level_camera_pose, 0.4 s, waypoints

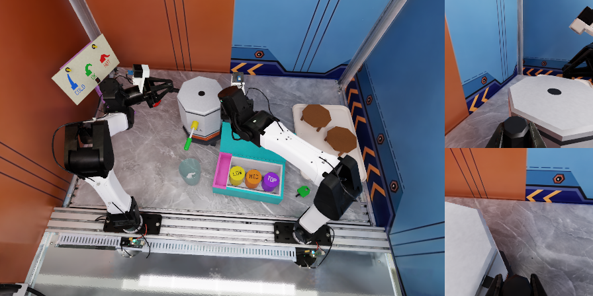R 52 653 530, -6 49 87, 100 3 5, 24. L -178 644 586, 93 -8 35, 35 1 -94, 23. Camera 913, 2 89 46, 100 -2 0
R513663383494549587600503505024 L456661397593492535535501406023

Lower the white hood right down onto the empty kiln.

R513664383496549587600499506000 L455662397593494536536499407000
